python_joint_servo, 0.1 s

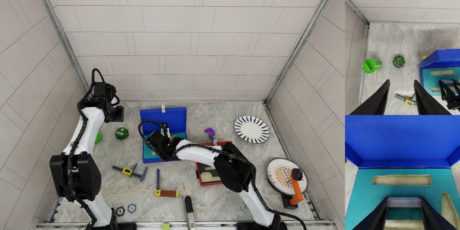R joints 54 132 101 -29 30 41, 389 91 57, 66 6 -75, 9 -100 -1, 60. L joints 4 99 94 -53 1 2, 440 322 221, 53 1 -85, 2 -100 0, 49. Camera -122 66 886, 65 -1 -76, -1 -100 1
right.servo_j([0.951, 2.306, 1.767, -0.500, 0.531, 0.719])
right.gripper.move(0.060)
left.servo_j([0.073, 1.728, 1.645, -0.925, 0.018, 0.028])
left.gripper.move(0.049)

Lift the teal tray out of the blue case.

right.servo_j([0.951, 2.296, 1.783, -0.535, 0.531, 0.719])
right.gripper.move(0.049)
left.servo_j([0.073, 1.733, 1.648, -0.927, 0.016, 0.029])
left.gripper.move(0.050)
